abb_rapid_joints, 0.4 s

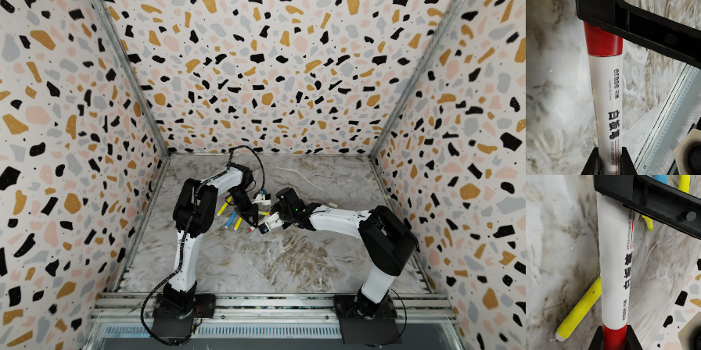R joints 42 102 58 -6 2 -87, 331 -4 78, 49 41 -77, 59 49 64, 16. L joints -24 127 97 -81 35 33, 277 75 78, -50 -42 -76, -59 -49 65, 15. Camera -133 53 875, 64 -1 -77, 0 -100 1
T_ROB_R: MoveAbsJ [42.5,102.1,57.6,-5.8,1.6,-87.4], vmax, fine, tool0;
T_ROB_R: g_MoveTo 15.8;
T_ROB_L: MoveAbsJ [-23.8,126.9,96.7,-80.5,35.3,32.8], vmax, fine, tool0;
T_ROB_L: g_MoveTo 14.5;

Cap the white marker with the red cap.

T_ROB_R: MoveAbsJ [41.4,100.6,57.0,-6.7,0.2,-88.4], vmax, fine, tool0;
T_ROB_R: g_MoveTo 29.2;
T_ROB_L: MoveAbsJ [-23.6,126.5,95.9,-79.5,35.4,33.1], vmax, fine, tool0;
T_ROB_L: g_MoveTo 0.0;
